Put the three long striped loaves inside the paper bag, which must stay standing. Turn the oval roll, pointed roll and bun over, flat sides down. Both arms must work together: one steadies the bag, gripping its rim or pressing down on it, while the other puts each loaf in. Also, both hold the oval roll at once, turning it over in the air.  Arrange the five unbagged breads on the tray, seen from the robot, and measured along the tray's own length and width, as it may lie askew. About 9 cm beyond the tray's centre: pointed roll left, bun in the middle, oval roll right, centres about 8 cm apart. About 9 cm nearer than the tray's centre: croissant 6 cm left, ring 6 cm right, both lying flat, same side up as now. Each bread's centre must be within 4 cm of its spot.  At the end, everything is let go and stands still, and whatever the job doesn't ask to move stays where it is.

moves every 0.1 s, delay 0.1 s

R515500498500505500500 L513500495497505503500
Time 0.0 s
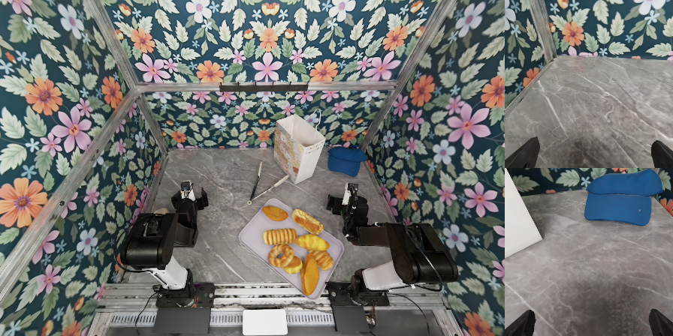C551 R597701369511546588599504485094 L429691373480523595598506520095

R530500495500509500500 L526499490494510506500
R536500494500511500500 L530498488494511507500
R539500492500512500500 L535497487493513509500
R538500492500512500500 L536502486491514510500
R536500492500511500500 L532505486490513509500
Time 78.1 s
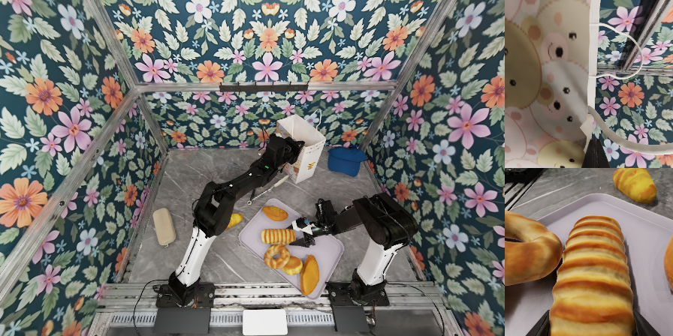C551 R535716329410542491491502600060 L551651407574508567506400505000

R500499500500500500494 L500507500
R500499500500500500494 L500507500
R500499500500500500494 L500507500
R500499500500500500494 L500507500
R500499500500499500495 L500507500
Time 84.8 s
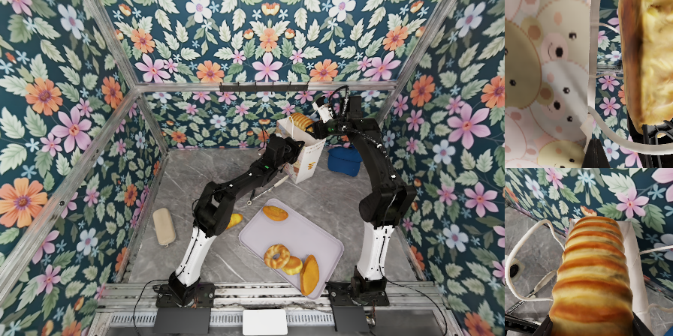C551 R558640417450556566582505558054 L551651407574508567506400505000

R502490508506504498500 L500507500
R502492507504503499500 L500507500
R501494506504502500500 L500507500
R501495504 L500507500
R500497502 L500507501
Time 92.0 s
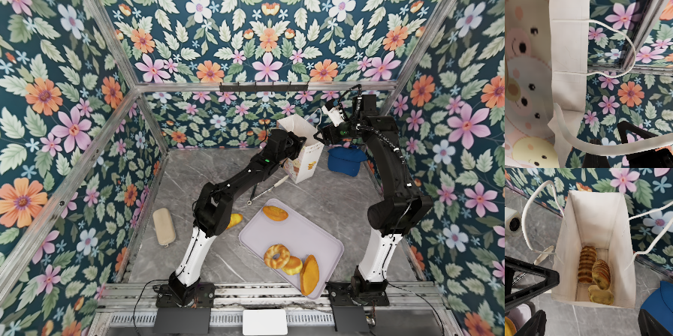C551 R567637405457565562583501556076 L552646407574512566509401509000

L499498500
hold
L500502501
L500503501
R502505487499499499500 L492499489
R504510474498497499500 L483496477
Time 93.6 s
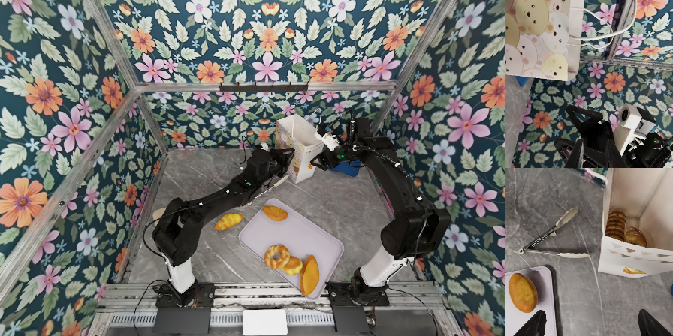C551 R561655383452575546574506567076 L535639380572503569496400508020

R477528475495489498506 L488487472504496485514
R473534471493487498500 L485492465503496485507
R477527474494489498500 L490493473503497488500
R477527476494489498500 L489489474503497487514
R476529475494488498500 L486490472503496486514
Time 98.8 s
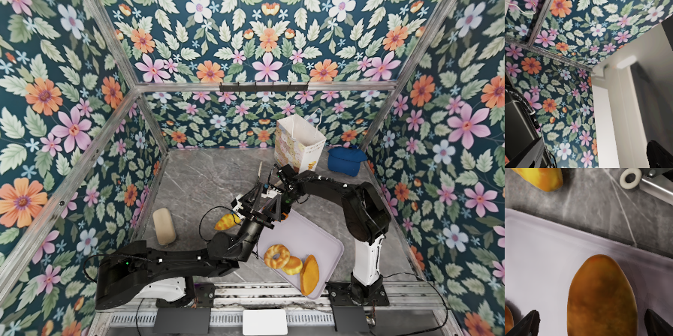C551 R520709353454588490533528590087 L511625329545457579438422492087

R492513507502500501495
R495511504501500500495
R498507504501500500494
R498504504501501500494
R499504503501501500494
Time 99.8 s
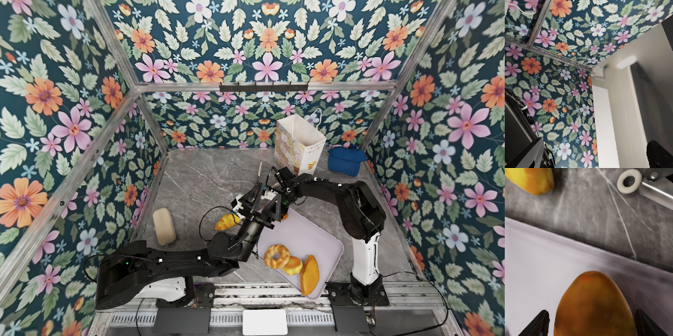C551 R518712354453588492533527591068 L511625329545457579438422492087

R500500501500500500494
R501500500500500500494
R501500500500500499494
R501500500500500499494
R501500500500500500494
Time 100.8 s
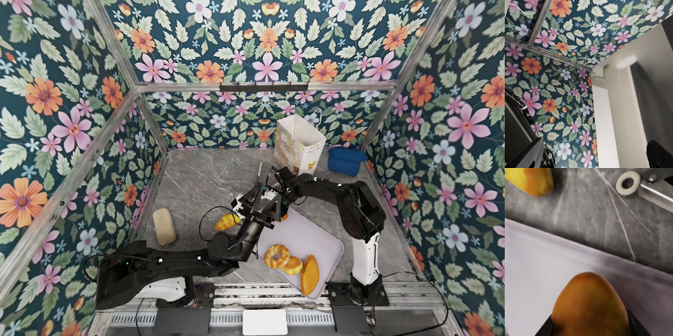C551 R518712354452588492533526591051 L511625329545457579438422492087

R500500500500500500495
R500500500500500500495
R505476501500500500507
R509453501
R508453502
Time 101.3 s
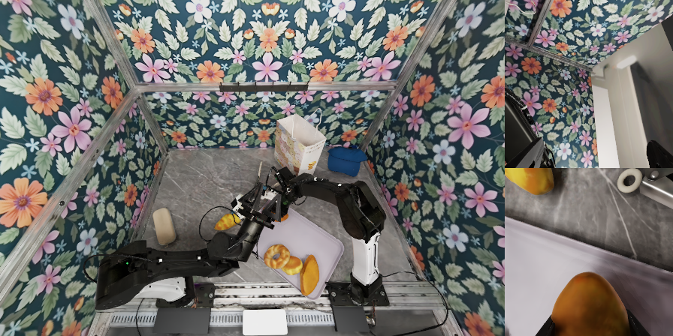C551 R519711353454588489534529590050 L511625329545457579438422492087

R504458504503500502500
R502472502503499502500
R502483500
R500484502503499501500
R499484504503499502500
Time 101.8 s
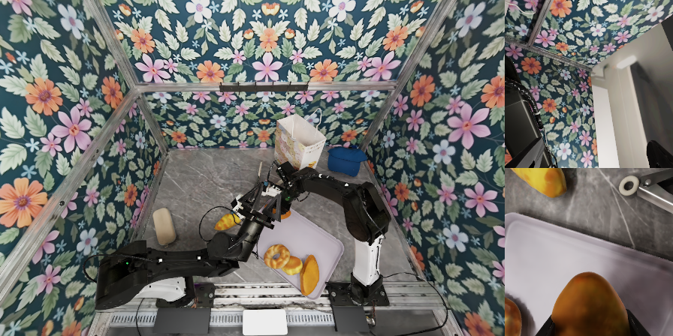C551 R520704353455588489534529590050 L511625329545457579438422492087

R498484505504499502500
R498487505504500502500
R499491503
R500497501
hold
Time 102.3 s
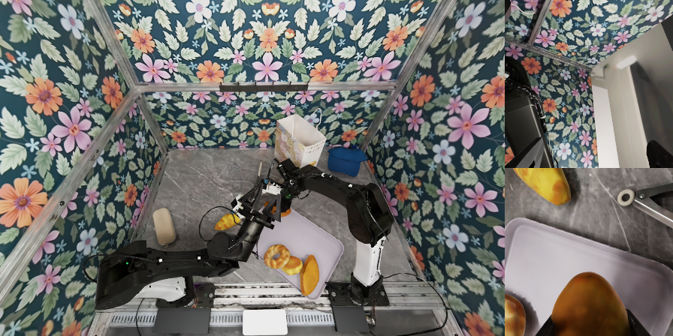C551 R520700354453588491533526591050 L511625329545457579438422492087

R500502501
R500502501
R500502501
R500502501
R500502501
R500502501
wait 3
R500502500
R500502499
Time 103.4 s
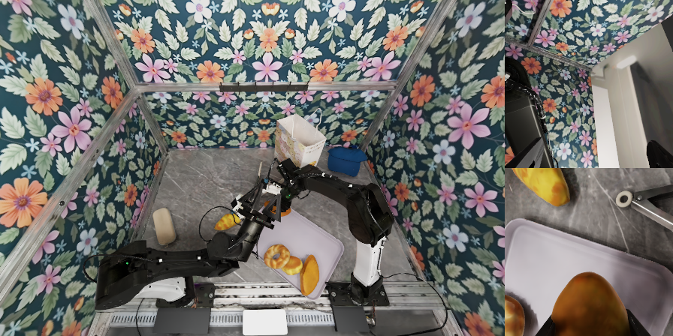C551 R520700355453588492533526591050 L511625329545457579438422492087

R500502499
R516484496497506502500
R531466494495513505500
R542448491492519508500
R542436488491521510500
R532435486489521511500
R526440483486520511500
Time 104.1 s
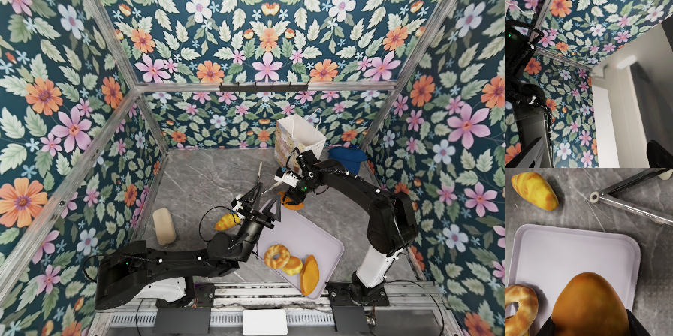C551 R535682357446584503551530580050 L511625329545457579438422492087

R518441487485521512500
R512438491486521512500
R503435493487522513500
R496435494487523513500
R487438491487523513500
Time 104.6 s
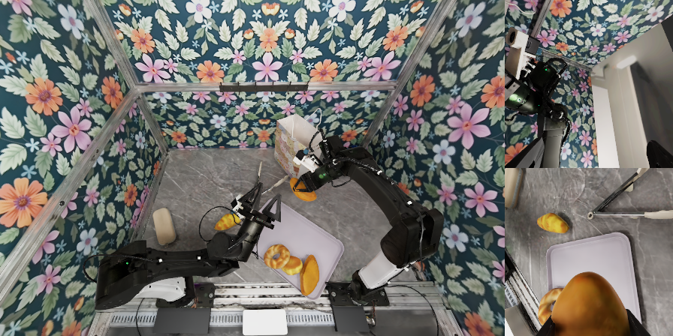C551 R541659358438577512567545559050 L511625329545457579438422492087

R481439489486524513500
R472441485486524513500
R465441481487524513500
R460443479488525512500
R458444480488527511500
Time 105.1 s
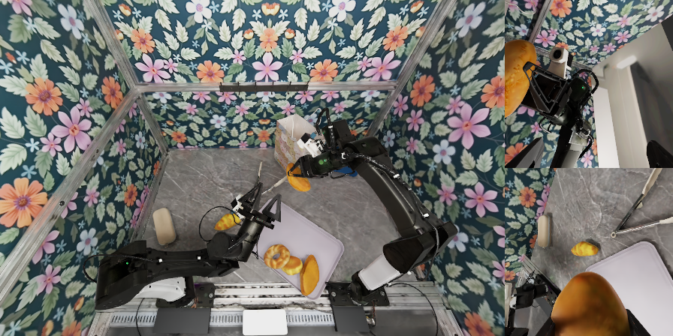C551 R530637354432570521573561532050 L511625329545457579438422492087

R456446481489527511500
R455448482489528510500
R470471493491522507500
R485493503492517502500
R498509509493512499500
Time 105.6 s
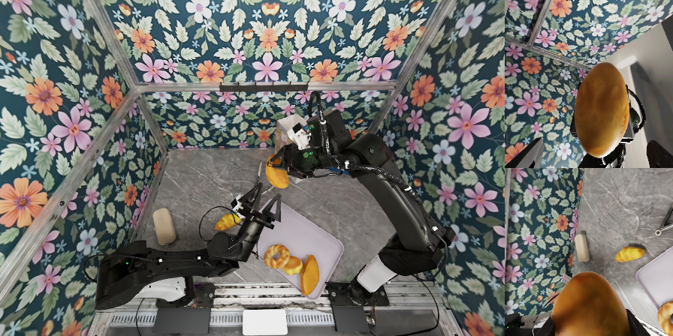C551 R514618344429564531569571511050 L511625329545457579438422492087

R500507510497508499500
R498503508499504500500
R497502506
R497502505
R497501504
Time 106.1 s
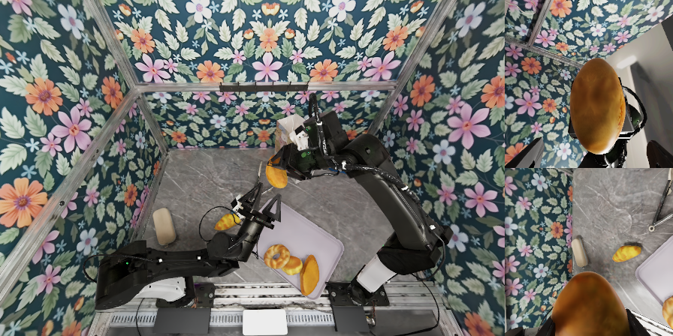C551 R515620346433566533571571503050 L511625329545457579438422492087

R497499503
R498499502
R498499502
R499499502
hold
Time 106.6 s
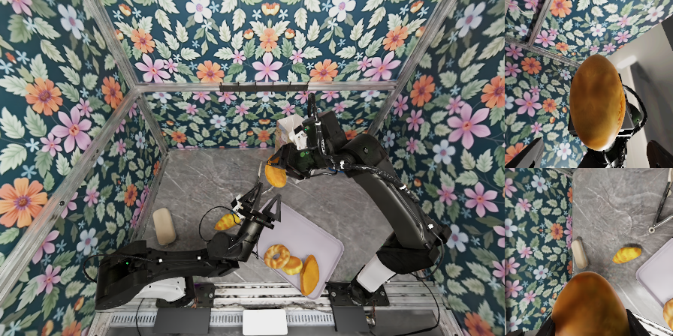C551 R514620347433566534571571503050 L511625329545457579438422492087

hold
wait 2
L507492511
L514485523
L519480528
L520482525
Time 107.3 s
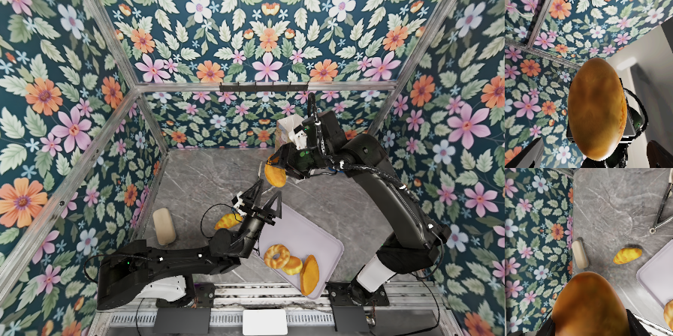C551 R514620347432566534570571503050 L513621335542457580438422491087

L520488518501503501500
L515494511501503501495
L511495506501503501495
L507496503501502500494
L505495502501502500494
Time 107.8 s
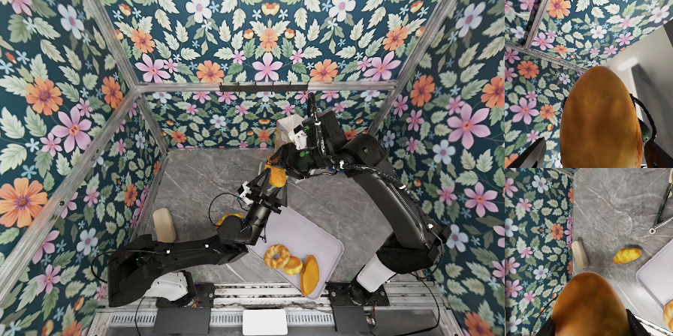C551 R514620347432566534571571504050 L517620339545458579439421493082

L504494502501501499494
L504494502501501499494
L503494502501501499494
L502497501501500500494
L501499501500500500494
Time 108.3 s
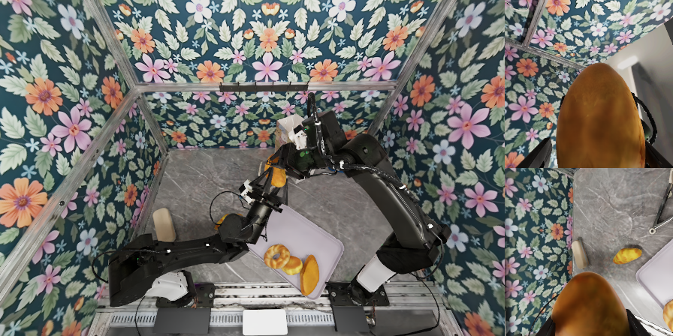C551 R514620347432566534571571504050 L518618339545457578438422493071

L501500500500500500494
L501500500500500500494
L500500500500500500494
L500499500500500500494
L500500500500500500494
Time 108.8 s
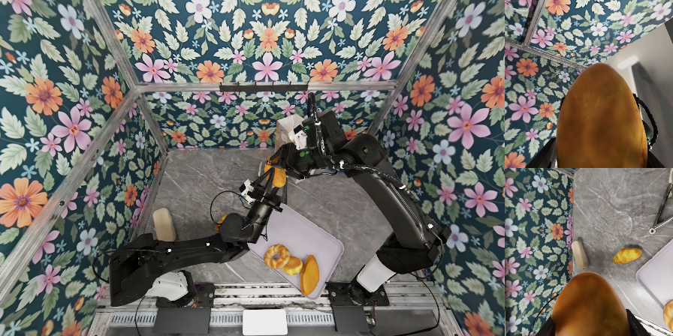C551 R514620347433566534571571504050 L518618339545457578438422493061

L500500500500500500494
L500501500500500500494
L500501499500500500494
L500501499500500500494
L500501500500500500494
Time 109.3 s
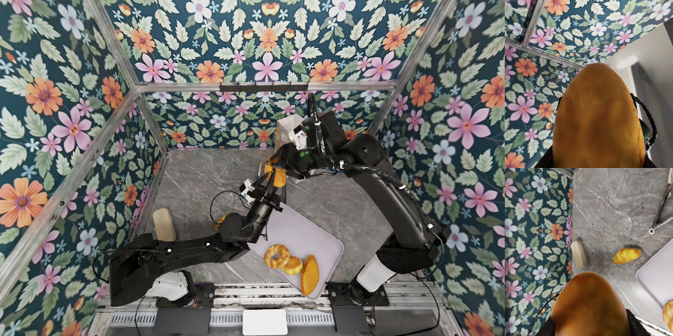C551 R514620347433566534571570504050 L518618339545457578438422492052

L500501500500500500494
L500501500500500500494
L500502500500500500495
L500502500500500500495
R502499499501502507500 L503502498501503507507
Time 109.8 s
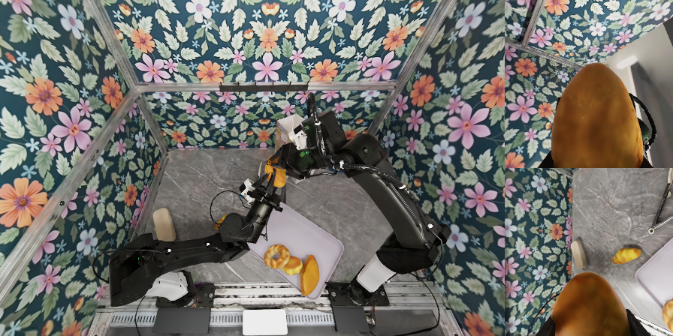C551 R514620347433566534571570503050 L518618339545457578438422492049

R504498498502505514500 L505503497502505514500
R506496496503507520500 L508502495503508520500
R507491494504508523500 L507498492505510523500
R506488495505507524500 L505496492506509524500
R506488497505507525500 L506496494506508524500
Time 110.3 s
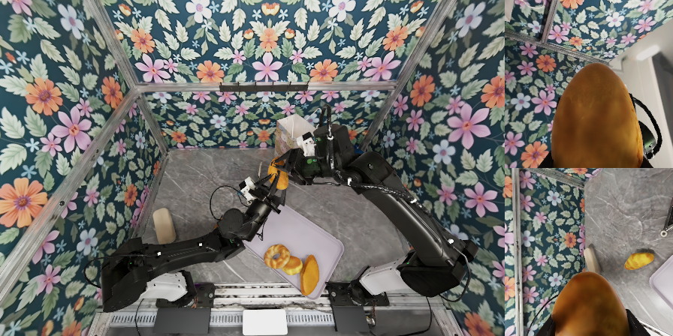C551 R517622347425551542555583499050 L520621339560467573455411497049

R506487496506507525500 L506495495506508525500
R506487496506507525500 L506494494506508525500
R506487496506507525500 L505494494507508525500
R506487496506507525500 L504494494507508524500
R506489496506507525500 L504495494507509524500
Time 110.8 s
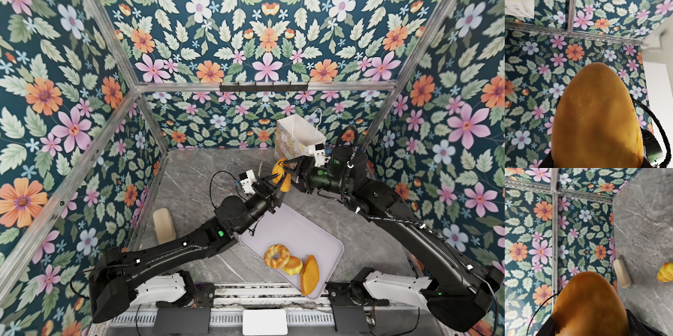C551 R521622346419525553528596498050 L524622338575485565483402497049

R506489495506507525500 L504495493507509524500
R506489494506506525500 L504495492507509524500
R505488493506506525500 L503494491507509524500
R506489493506507525500 L503494491507509524500
R507491494506508525500 L505495492507510524500
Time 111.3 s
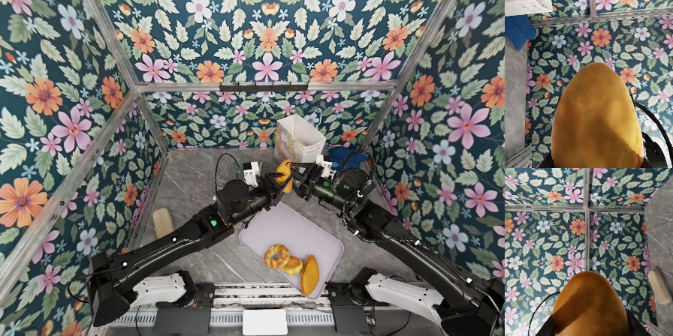C551 R524621345422498562499600501050 L526622337582507557513401493049

R509492494506508524500 L506497492507510523500
R509494494506508524500 L506498492507511523500
R508494493506507524500 L506498492506511523500
R509494492506507524500 L505497492506511523500
R506495493504505517500 L503497493505508516500
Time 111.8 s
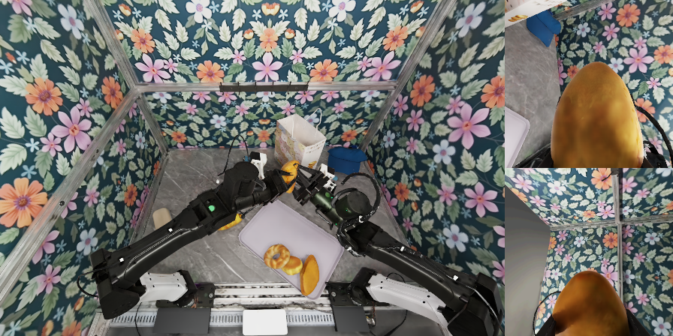C551 R528620344435473571469595508050 L528621336582530548541410486049

R505496492504505517500 L503498493505508516500
R506498492504505518500 L504499493505509517500
R509499492505506522500 L506499493505510521500
R509500491505507523500 L506500492505510522500
R506498491504504516500 L504499492505508515500
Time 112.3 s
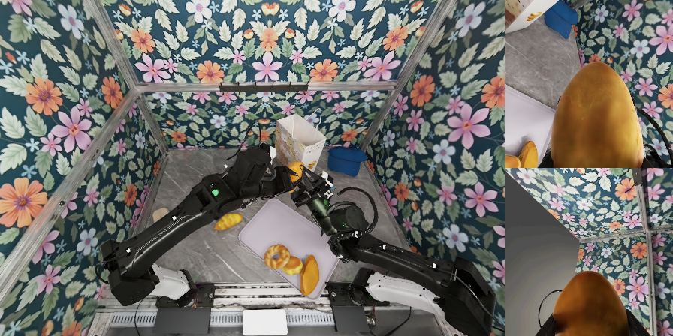C551 R531620344451456575449584516050 L530622335577549542560423479049

R503498491503501509500 L502498492504505508500
R501497492502499503500 L502498493504504503500
R501498493502499502500 L502497495503503501500
R500498494 L502497495503503501500
R500498494 L502498495503503501500
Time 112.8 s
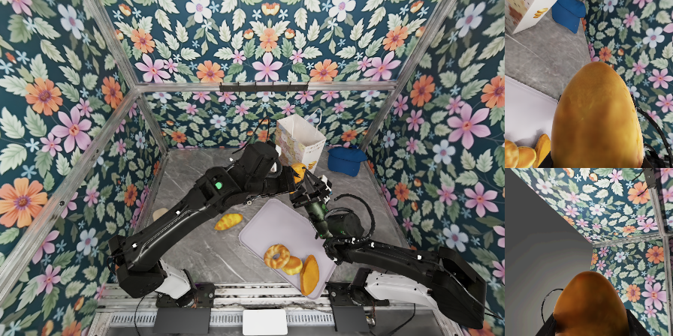C551 R531620343456451575444581519050 L530622334575553540564427476049

R500498495 L502497496503502501500
R499499497 L501498498
R499499498 L501498499
R499500498
R498500499
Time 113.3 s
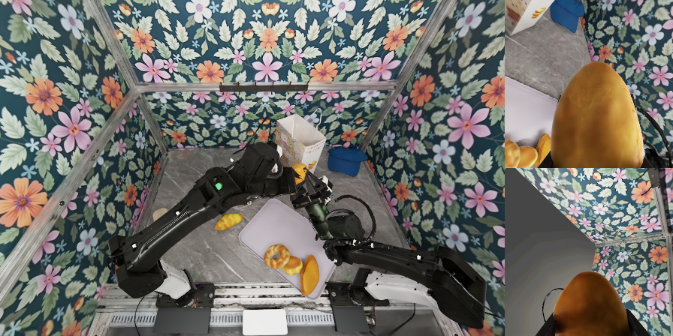C551 R532619342456450575443580521050 L530621334575552540564428474049

R498501499
R498501499
R498501499
R498501499
R498501499
R498501499
hold
R498501499500499500529
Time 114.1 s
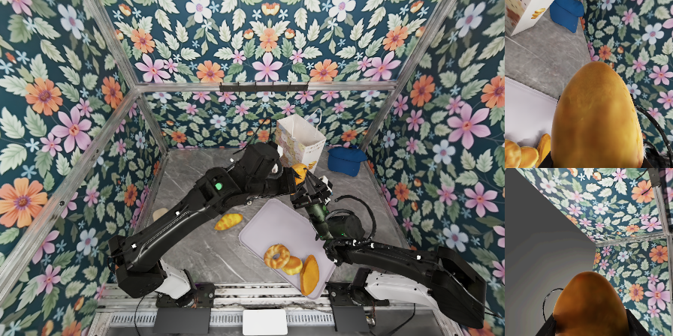C551 R532619342456450575443580520050 L530621333575553540564428473049

R499500499500499499529
R501501501500501499516
R505501505500504499500 L498499503
R505502506499504498500 L498498503498498499500
R505502506499504498500 L498499503498498499500
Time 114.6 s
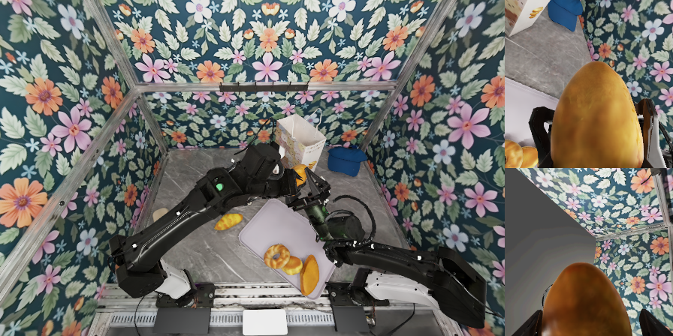C551 R530619340453449572441579517078 L531621333576553539564429471049

R511510494499504498500 L498498502
R517516482500504499500 L499499501
R522522473500504499500
R530508475501508501500 L492500499501502500500
R538493481502513502500 L485502497503506501500
